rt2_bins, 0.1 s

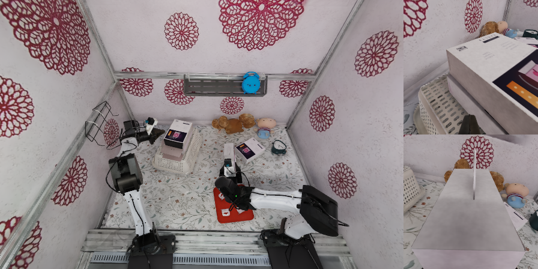R 304 -81 184, 96 -16 -22, -11 -97 23, 50. L 550 288 188, 48 -84 -27, -86 -50 2, 0. Camera -119 87 937, 65 -3 -76, -5 -100 0

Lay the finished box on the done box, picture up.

0 129 125 130 115 130 135 135 128 128 128 128 128 128 255
